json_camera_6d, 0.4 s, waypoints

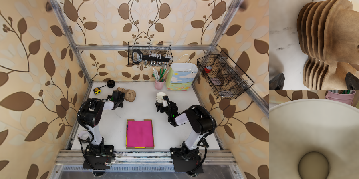R 238 120 987, -26 -43 86, 96 -22 18, 91. L -113 84 1042, 24 -11 96, 19 -97 -16, 90. Camera 899, -1 -65 -76
{"right": {"position": [0.238, 0.120, 0.987], "rotation": [-0.109, -0.874, -0.473, 0.958, -0.219, 0.183], "gripper": 0.091}, "left": {"position": [-0.113, 0.084, 1.042], "rotation": [-0.952, -0.222, 0.212, 0.191, -0.969, -0.158], "gripper": 0.090}}

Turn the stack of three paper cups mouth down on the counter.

{"right": {"position": [0.234, 0.104, 0.995], "rotation": [-0.097, -0.850, -0.518, 0.960, -0.217, 0.176], "gripper": 0.092}, "left": {"position": [-0.113, 0.084, 1.042], "rotation": [-0.952, -0.220, 0.213, 0.188, -0.969, -0.159], "gripper": 0.092}}
